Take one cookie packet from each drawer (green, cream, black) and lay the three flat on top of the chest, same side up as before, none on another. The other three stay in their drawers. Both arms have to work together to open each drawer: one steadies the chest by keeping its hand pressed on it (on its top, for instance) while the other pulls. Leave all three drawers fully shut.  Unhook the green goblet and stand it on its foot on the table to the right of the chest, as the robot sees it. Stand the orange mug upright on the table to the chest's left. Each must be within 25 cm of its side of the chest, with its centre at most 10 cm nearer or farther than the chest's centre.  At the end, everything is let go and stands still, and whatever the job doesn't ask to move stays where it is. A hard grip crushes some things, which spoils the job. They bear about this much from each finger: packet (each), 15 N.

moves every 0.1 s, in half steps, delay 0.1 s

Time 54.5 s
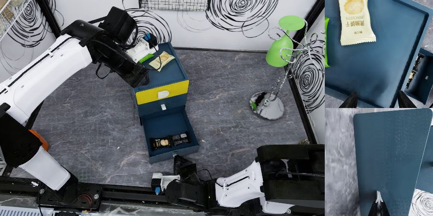C557 R518685319470543585485410540004 L488633363538588528566495425053

R502496500 L548440476531480484500
R502496502 L550440466529480484500
L549446462525480484500
L548452464521480484500
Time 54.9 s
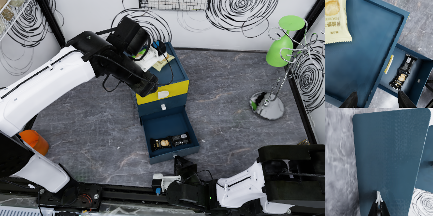C557 R518685319469543585485410540004 L496631353537587534569499427053

L549456460519482485500
L535456481519484485500
L541452483521490480500
L551448482520496476500
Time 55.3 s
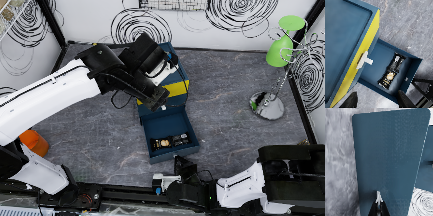C557 R519685319470543585485410540004 L502631344536587535569500428053

L566446471522500474500
L563444477520502472500
L557466488518512475500
L552488494516524477500
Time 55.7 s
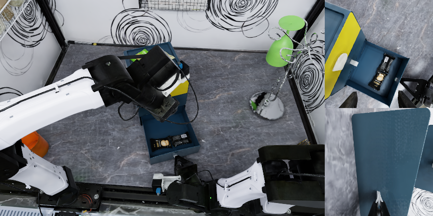C557 R519685319470543585485410540004 L509631336540585534565500424053

L546516499514534479500
L546528503514540479500
L547522509516540477500
L544518519516536477500
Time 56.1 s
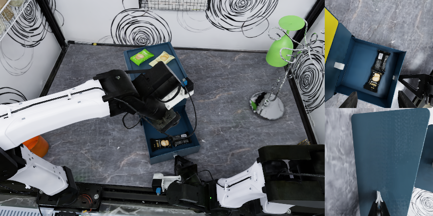C557 R519685319470542585485409540004 L511643333542587526553500415053

L542518525518534475500
L540528527516532479500
L540518525516526479500
L532522526513518485500
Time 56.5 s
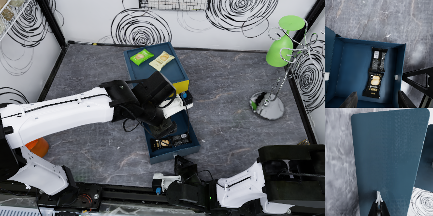C557 R519685319470542585485409540004 L511654333546587518539499408053

L526524526509512489500
L518526527507508491500
L514524527506504494500
L516516525507502491500
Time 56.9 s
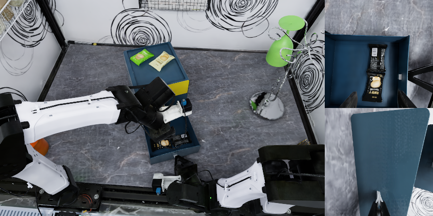C557 R519685319470542585485409540004 L510663333544589514533498405053

L520502525509502489500
L522498524509502487500
L522496526509502487500
L522498526509500487500
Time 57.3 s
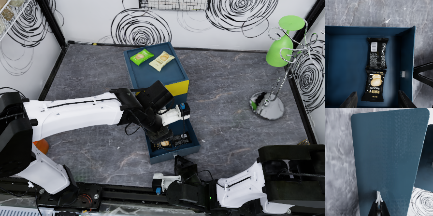C557 R519685319470542585485409540004 L508668333542590512531498405053

L522498524509500489500
L522498524507500489500
L520496525507500489500
L520496525509500489500
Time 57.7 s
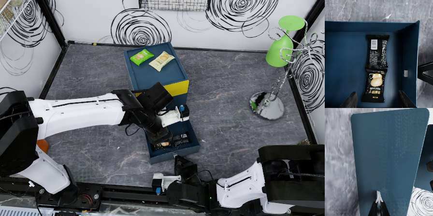C557 R519685319470542585485409540004 L508670333540591510531497405053

L522490524509500487500
L524486524509500487500
L526482526509498487500
L526482524511498485500
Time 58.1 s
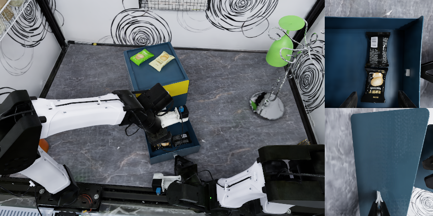C557 R519685319470542585485409540004 L507672333539592510530497405053

L526480524511498485500
L526480524511498485500
L524480522509498487500
L517484519507498489500
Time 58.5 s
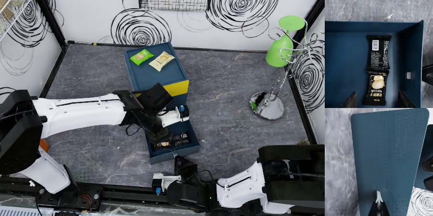C557 R519685319470542585485409540004 L508671334541590511531498405053

L513486513506500494500
L509490507
L504494504
L504494502
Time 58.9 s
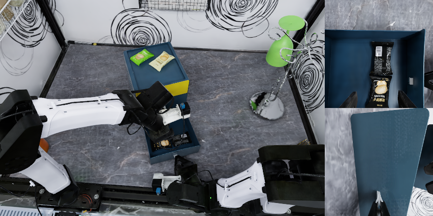C557 R519685319470542585485409540004 L510670336544589514531499405053

L502494502
L502496502
L502496502
L502496500
hold
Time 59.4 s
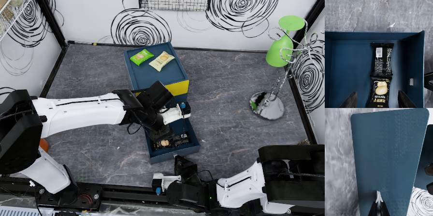C557 R519685319470542585485409540004 L510670336545588514531500405053

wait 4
L524512504502498496500
L553524512505496492500
L572532519507496489500
L577540516507504489500
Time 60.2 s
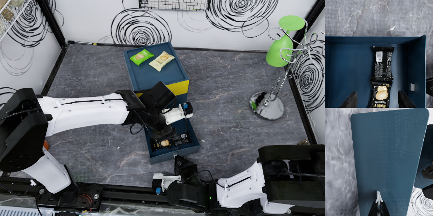C557 R519685319470542585485409540004 L514672337545588514530500405053

L576540518507510491500
L553546516506506494500
L533554510502502496500
L512554501500500498500
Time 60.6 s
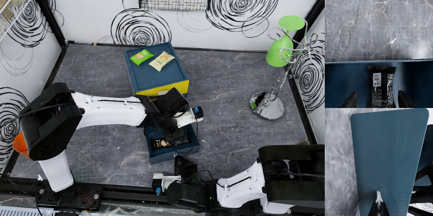C557 R519685319470542585485409540004 L523680339547587514528501404053

L502556496498500500500
L493554488496500504500
L487554485494500506500
L489538487496500504500
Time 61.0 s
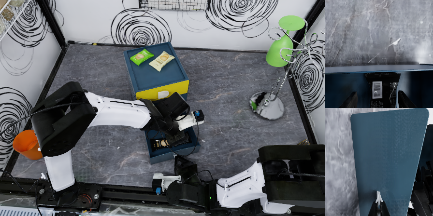C557 R519685319470542585485409540004 L524687339546588513528500404053

L491528489
L493522490498500502495
L493520490498500502495
L491520489498500502495
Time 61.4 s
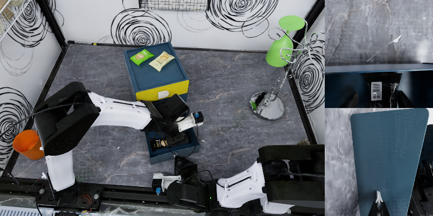C557 R519685319470542585485409540004 L523688339546588513528500404051

L491522489496500504495
L491520491496500504495
L496512494498500502495
L496506496498500502495
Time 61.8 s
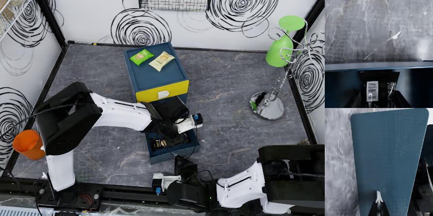C557 R519685319470542585485409540004 L523690338545588513527500404044

L500500498500500500495
L502498500500500500495
L502498500500500500495
L502498502500498500495
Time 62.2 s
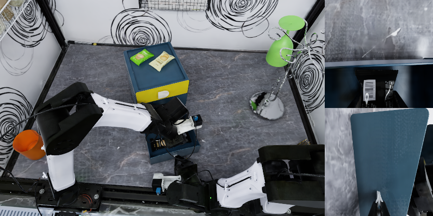C557 R519685319470542585485409540004 L522691338545589512527500404038

hold
hold
hold
hold
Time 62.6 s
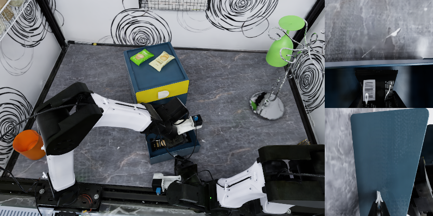C557 R519685319470542585485409540004 L522691338545589512527499404036

L500476502
L500454502
L490422501498498504500
L480390499496496506500
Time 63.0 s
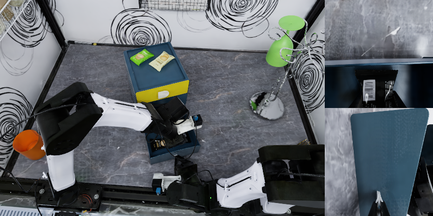C557 R519685319470542585485409540004 L522689337542590510528498404036

L472366500497488508500
L462358499497480508500
L460364499499476508500
L458372495499474508500
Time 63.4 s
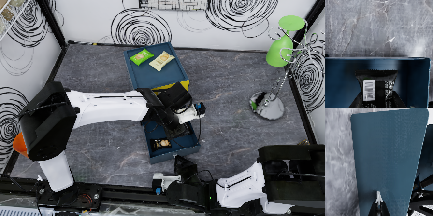C557 R519685319470542585485409540004 L521672338541590512533498405036

L463372493500476504500
L467368492502476502500
L467364492504478500500
L467360494504478500500
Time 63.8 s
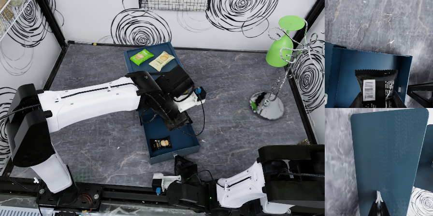C557 R519685319470542585485409540004 L519654338538591517543499410036

L486354497507484489500
L504348502513492481500
L504386500511496483500
L498426498507498489500
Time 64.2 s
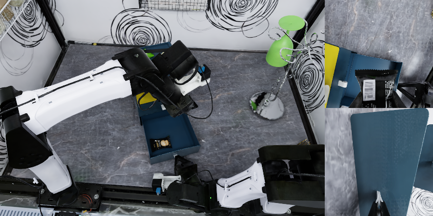C557 R519685319470542585485409540004 L522630339545586524548499412036

L488468497
L484482495
L488482499
L492480501
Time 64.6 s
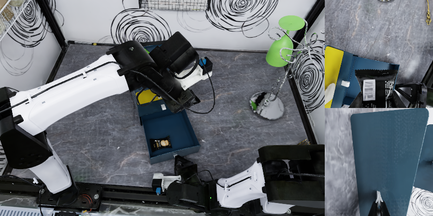C557 R519685319470542585485409540004 L521629339545586524548499412036

L492478501
L494478500504498496500
L494478500
L496478500504498496500
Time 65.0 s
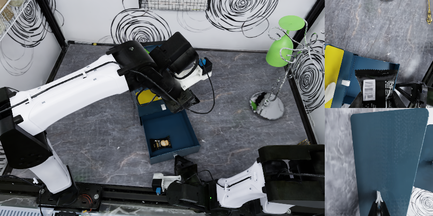C557 R519685319470542585485409540004 L521629339544586524549499413036

L496480500
L496484500
L498492498
hold
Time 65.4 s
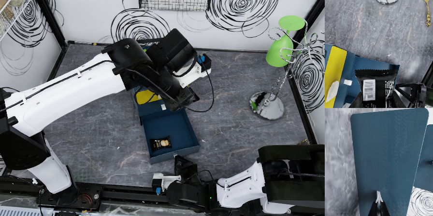C557 R519685319470542585485409540004 L520626339546585526549500413036

L500504500
L502504500
L500504500
L502504500
L502504500
L502504500
L502504500
L500504500
L500504500
L500504502
L500504500
hold
L500504500
R477494512500492502497 L492502529500506500500
R456488523500482504497 L484502557500512500500
R451488544500482504497 L478500580500508498500
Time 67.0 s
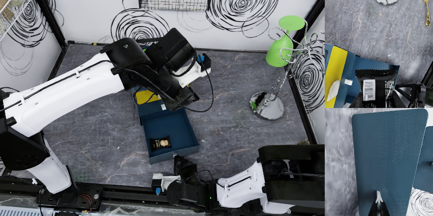C557 R518684320468542585485409539004 L519625340546585526549500413036

R452490556502484502497 L477502590498504500500
R455492547502486504497 L485508565496506500500
R457492547502488504497 L486510561496506500500
R460494551502490504497 L483510563494504500500
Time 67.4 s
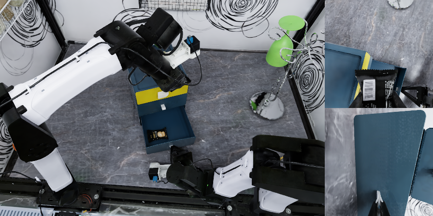C557 R514684330467542584483409539004 L514624355546584528551500414036

R463496547500492502497 L482506561496502500500
R464496553500492504497 L479514568496498504500
R464500557500492502497 L475524564495496508500
R469504544498490500497 L480524552495498508500
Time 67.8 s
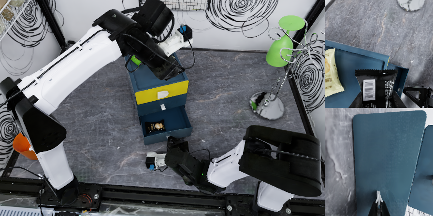C557 R512684339468542585483409539004 L510624366544585530555501416036

R468506551498492500497 L493540545495496510500
R472510556498492498497 L505550536495496512500
R475514542498492498497 L508544527495498510500
R477512540496494498497 L512540523498500504500
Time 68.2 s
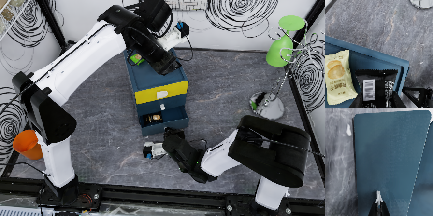C557 R509683349469543585484410539004 L509629373539587530558502418036

R483516535496496498497 L513532517502500496500
R484518527496496496497 L513524513502502494500
R484518523496496498497 L507526510
R488518521496496498497 L504514506502502496500
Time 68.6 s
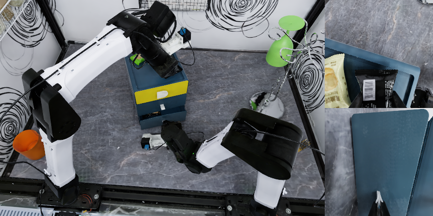C557 R508683355469542585485409539004 L511635374539588529558501418036

R491518517496496496497 L504512502
R489518511496496498497 L500508496500502498500
R490516507496496498497 L495508492498502498500
R492518505496498496497 L491514489496502500500
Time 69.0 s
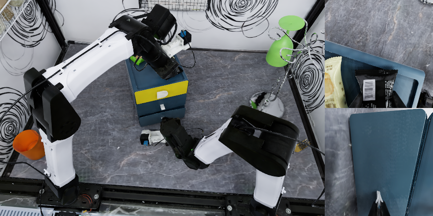C557 R507683358469542585485409539004 L511636375539587529558502418036

R492516507 L489518487494502502500
R492516505 L489520485492502503500
R495516508496500498497 L489520485492502505500
R497516510496500500497 L489520485490502505500
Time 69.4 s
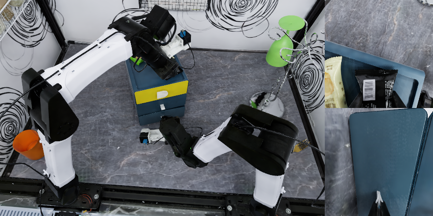C557 R507683359470542586485409539004 L511636375540587530558502418036

R497514508 L489520485490502505500
R496516504 L487520487490500505500
R498516500 L489520485490502505500
R498516500 L489520485490502505500
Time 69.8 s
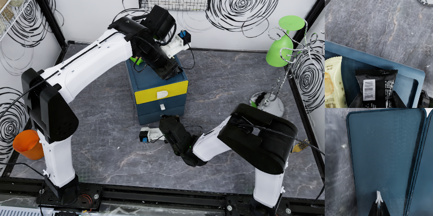C557 R507683360470542586486409540004 L511636375540587530558502418036

R498516500 L489520485490502505500
R498516500 L491518485490502505500
R498514500 L493518486492502505500
R498510498 L493516488492502505500
R500508498 L493516488494500504500
